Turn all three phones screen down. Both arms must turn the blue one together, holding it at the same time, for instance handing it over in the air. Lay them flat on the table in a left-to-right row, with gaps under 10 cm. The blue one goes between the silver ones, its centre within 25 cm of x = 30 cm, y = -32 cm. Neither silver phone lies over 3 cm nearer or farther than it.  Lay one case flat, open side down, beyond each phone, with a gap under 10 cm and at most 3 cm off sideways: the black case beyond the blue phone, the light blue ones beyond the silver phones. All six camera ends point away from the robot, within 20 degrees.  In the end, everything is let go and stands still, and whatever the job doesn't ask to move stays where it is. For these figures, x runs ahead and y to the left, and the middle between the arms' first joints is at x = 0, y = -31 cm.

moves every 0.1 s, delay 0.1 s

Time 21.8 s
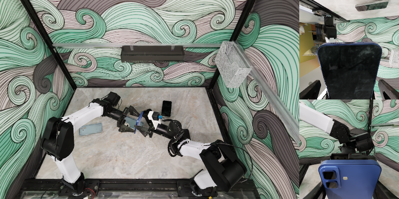C550 R485655350407487536536502593071 L486662348592520465535500594093

R501493498503500502490 L500508502502500503500
R501492498503500502490 L500508503503499503500
R504492497503500502490 L495507505504498503500
R506493496503500502490 L490506507504496503500
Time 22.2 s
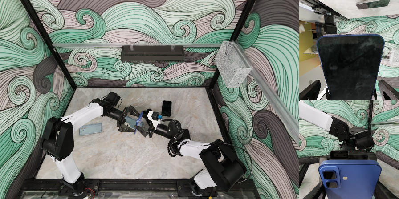C550 R485655350407488536536503593071 L486662348592519465535500594093

R509494494502500502490 L480504510505493503500
R512496493500500502490 L471503513506490503500
R511500492492501500490 L466504515510488502500
R508501492486501498490 L467505514515489501500
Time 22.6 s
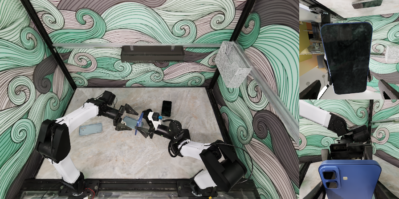C550 R486657349407491536536505593071 L479659351595519474527497596093

R504506491477503496490 L473507512523492501500
R500515492469504493490 L479507512530494501500
R496524494461506489490 L482509511539496501500
R495527497456508485490 L482510512545496502500
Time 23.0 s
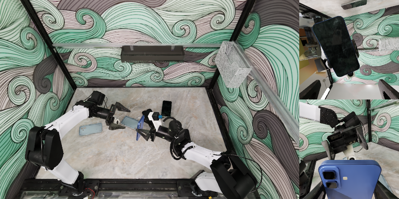C550 R486662345407508537537526589071 L471657352597519484520477595093

R495532497454512481490 L480510515553496503500
R497537495452514478490 L479510517559495505500
R499544491452517473490 L477510519565494507500
R500550491451519469490 L476509520568493509500
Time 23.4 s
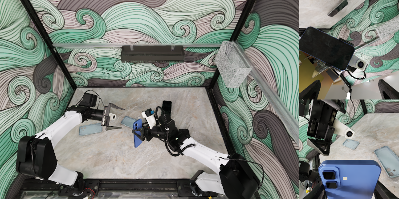C550 R482669344416542535553552567071 L465655352598519496515436575093

R502555490454520465490 L474508523572492511500
R505555488457521463490 L473507525575491513500
R508553486463521461490 L472505526577490516500
R510549485468521460490 L472503527578489518500
